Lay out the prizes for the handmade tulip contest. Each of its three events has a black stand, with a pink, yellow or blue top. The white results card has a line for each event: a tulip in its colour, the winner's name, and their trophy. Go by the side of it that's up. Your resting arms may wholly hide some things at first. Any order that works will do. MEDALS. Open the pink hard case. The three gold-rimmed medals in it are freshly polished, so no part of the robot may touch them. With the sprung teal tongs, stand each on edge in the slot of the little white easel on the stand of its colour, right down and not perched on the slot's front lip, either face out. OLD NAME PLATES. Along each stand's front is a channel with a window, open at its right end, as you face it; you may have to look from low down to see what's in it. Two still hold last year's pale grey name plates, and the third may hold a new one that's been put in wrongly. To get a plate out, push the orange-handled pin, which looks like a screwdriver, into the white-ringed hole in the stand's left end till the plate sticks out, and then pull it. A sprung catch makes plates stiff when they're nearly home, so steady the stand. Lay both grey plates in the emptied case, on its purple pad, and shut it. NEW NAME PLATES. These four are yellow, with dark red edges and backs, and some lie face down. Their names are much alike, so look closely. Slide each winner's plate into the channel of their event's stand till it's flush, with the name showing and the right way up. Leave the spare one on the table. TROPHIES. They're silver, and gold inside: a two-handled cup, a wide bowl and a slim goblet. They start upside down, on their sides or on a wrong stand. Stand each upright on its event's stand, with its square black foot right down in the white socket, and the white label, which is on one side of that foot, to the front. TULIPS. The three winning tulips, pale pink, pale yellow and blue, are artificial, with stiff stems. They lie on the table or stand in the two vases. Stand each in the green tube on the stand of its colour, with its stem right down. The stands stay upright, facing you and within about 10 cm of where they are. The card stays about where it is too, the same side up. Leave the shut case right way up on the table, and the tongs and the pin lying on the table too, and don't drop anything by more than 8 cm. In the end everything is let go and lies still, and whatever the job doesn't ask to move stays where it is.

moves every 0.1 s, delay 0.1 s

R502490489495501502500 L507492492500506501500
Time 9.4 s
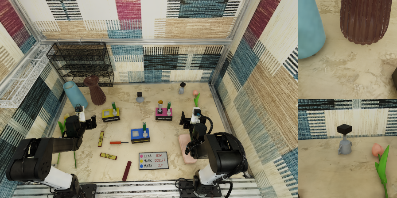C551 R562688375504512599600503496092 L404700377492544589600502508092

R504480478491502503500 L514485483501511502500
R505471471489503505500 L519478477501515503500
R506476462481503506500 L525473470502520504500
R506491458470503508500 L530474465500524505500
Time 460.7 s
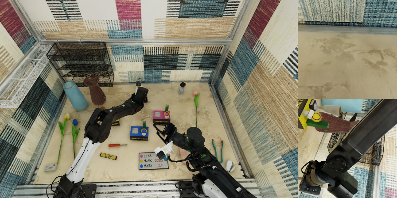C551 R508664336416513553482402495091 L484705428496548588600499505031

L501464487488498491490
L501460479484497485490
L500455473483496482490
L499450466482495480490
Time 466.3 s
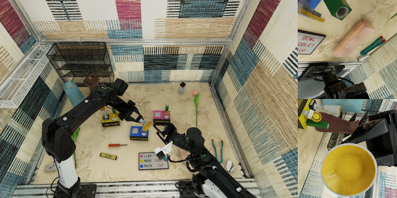C551 R507665336416513553481402495091 L489669352568572486561457567031

R479493511501503499500
R487483512503505502500
R494478510505504504500
R497479507505503504500
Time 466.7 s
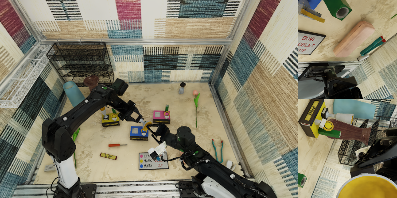C551 R501669337417519553477403499091 L489669352567572485561457567031

R495483507504502503500
R491485508503501503500
R491485507502500503500
R491484507503500503500
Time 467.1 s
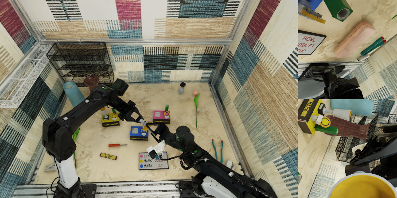C551 R500670339418520554476403499091 L489669352567572485561457567031

R491483506503500504500
R490483507503500504500
R489483507503500504500
R489483507503500503500 L502498499
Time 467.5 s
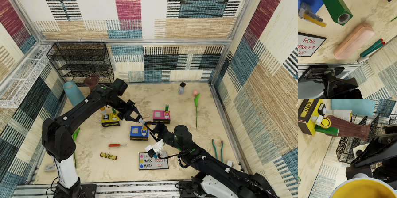C551 R498670340418520554476403499091 L488670353567573486560457567031

R489483507504500503500 L503498497
R490482505504500504500 L505497496
R491481504504500504500 L506497494499502498490
R492481503504499504500 L507497493499502497490
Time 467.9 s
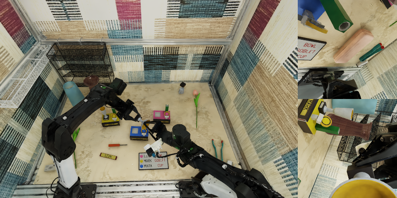C551 R497671341419520555476403500091 L486670355566574489560457568031

R493481502503499504500 L507497493498503497490
R493481502503499504460 L507497492498503497490
R493481502503499504460 L507497492498503497490
R494487501501499502460 L506496492498502497490
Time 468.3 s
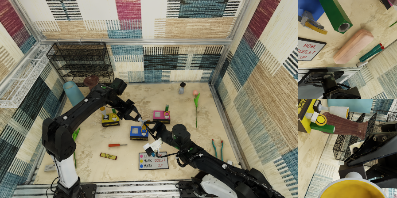C551 R497668342419517556478402497062 L487671355566574488560458568031

R496496500500499500460 L506494492499502497490
R497500500498499500460 L506494492499502497490
R499508500497500498476 L506494492498502497490
R501516500494500496494 L505494491498502497490
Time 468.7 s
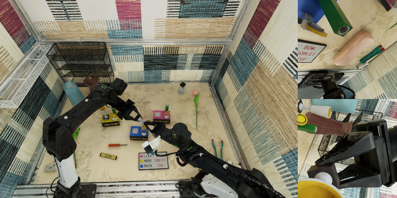C551 R495661342417510555483402491003 L487671355565575489560458568031

R501517500495500496500 L505494491498502497490
R501517500495500496500 L505494491498502497490
R501517500495500496500 L505494491498502497490
R501517500495501496500 L505494491498502497490
R501517500495501496500 L505494491498502497490
R501517500495500496500 L505494491498502497490
R501517500495500496500 L505494491498502497490
R501517500495500496500 L505494491498503497490
R501517500494501496500 L505494491498502497490
R501517500495501496500 L505494491498502497490
R501517500495500496500 L505494491498502497490
R501517500495500496500 L505494491498502497490
R501517500495500496500 L505494491498502497490
R501517500495501496500 L505494491498502497490
R501517500495501496500 L505494491498502497490
R501517500495500496500 L505494491498502497490
R501513500496500497528 L505494491498502497490
R500510500496500497528 L505494491498503497490
R500504500498500499519 L505494491498503497490
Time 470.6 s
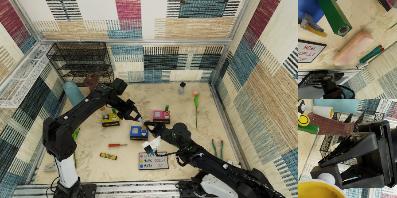C551 R495663342417512555482402494017 L487671355565575489560458568031

R499493501502500502500 L505494491498502497490
R499493501 L505494491498502497490
R499493501 L505494491498502497490
R504493498 L505494491498502497490
R509493495 L505494491498502497490
R509494495 L505494492498502497490
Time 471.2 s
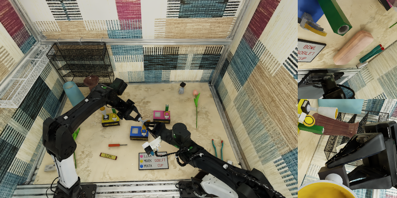C551 R496664341417513555481402494026 L487671355566574488560457568031

R510498493500499500540 L502496494
R510501495499500499540 L499498497
R511503495499500499540 L494501503502499502490
R509509497497501498526 L490501507501497502490
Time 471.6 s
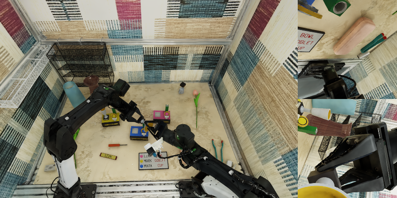C551 R498660339416509554483402492070 L491669351568571483561457566031

R509513497496501497516 L489501508502497503490
R510520498494501495500 L490501507502497503490
R511523497494501494500 L492501506502498502490
R511523496494501494500 L493501506502498502490
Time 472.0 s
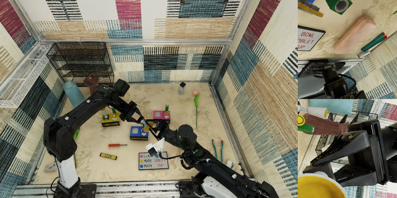C551 R499659338416509554484402491091 L490669351568571483561457567031

R508521496494501495500 L495502504
R506517497496501496500 L497503503
R505513498497500497500 L498504503
R504511499498500498500 L499504503
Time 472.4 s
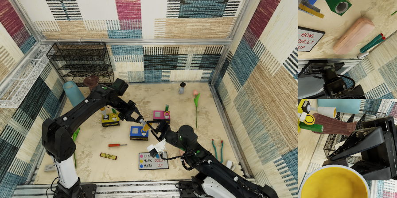C551 R501662338417513554481402495091 L489668351568571484561457567031

R504509499 L499504503
R503509498 L500503503
R503507498 L500503502
R501504498 L501502501
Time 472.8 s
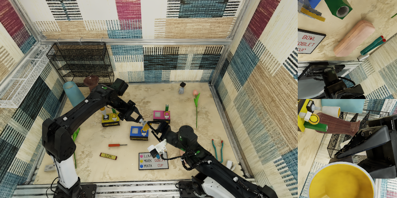C551 R502664338418515555480402496091 L489669352567572485561457567031

L501502501
L501502501
L501502501
L501502501
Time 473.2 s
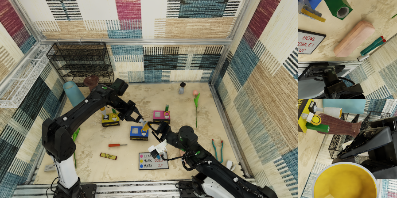C551 R502664337417515554480402496091 L489669352567572485561457567031

L501502501
L501502501
L501502501
L501502501
L501502501
R497500503500501499500
R493500505
R491500508501502499500
R489496509502503500500
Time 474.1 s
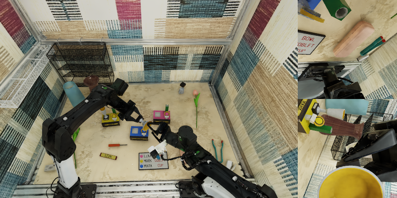C551 R501667338417518553478402498091 L489669352567572485561457567031

R492488509504503502500
R492484510505503503500
R492482511505503504500
R491481511505503503500
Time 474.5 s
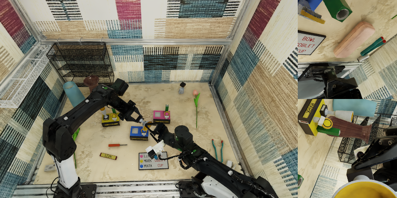C551 R499670339418521554475403500091 L489669352567573485561457567031

R490481510505503503500 L501499498
R490481510505503503500 L502499498
R490482511505503504500 L503499496
R491481510505502504500 L504498495
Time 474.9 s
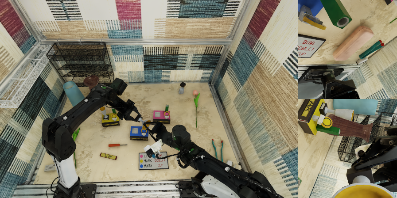C551 R497670340419521555475403500091 L487670354567573487560457568031

R493480508505502504500 L505497494
R493479506504501504500 L506497492499502498490
R494479506504501504500 L506497492498502498490
R494479506504501504500 L506497492498502498490
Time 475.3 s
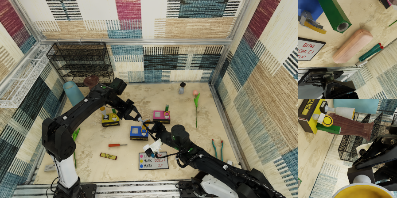C551 R497671341420521556475403500091 L487670355566574489560457568031

R493479505504501504500 L506497491498502498490
R494479505504501504500 L506497491498503498490
R494480504504500504500 L506497491498503498490
R494480504504500504500 L506497490498503498490
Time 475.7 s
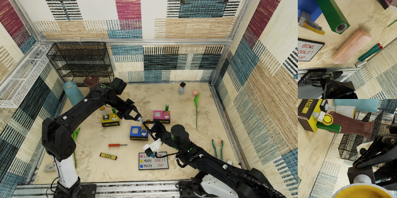C551 R497671341421521557474403500091 L486670355567574489559457568031

R494480504504500504500 L506497490498503498490
R494480504504500504500 L506497490498503498490
R494480504504500504500 L506497490498503498490
R494480504504500504500 L506497490498503498490
R494480504504500504500 L506497490498503498490
R494480504504500504500 L506497490498503498490
R494480504504500504500 L506497490498503498490
R500500500500500500500 L506497490498503498490
L506497490498503498490
L506497490498503498490
L506497490498503498490
R503497499 L506497490498503498490
R506494497 L506497490498503498490
R508491496 L506497491498502498490
R508488496501500501500 L504498492498502499490
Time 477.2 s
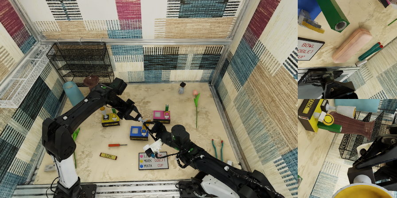C551 R498670340421522557474404501091 L487670355567573488560456567031

R505485498503500503500 L501499495
R504486499502500503500 L492500506500497501490
R503485499502499503500 L485502515502494503490
R503483499503499503500 L486502515502495503490
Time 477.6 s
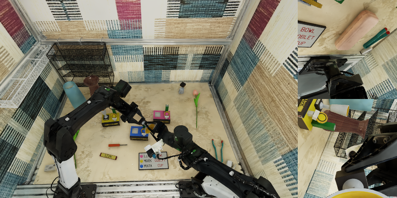C551 R499666339420519557476403498091 L491669350569570482561457566031

R502486500502499503500 L492502509502497503490
R501489500 L496502504502499503490
R501493500 L498501503502499502490
R501494500 L499500502
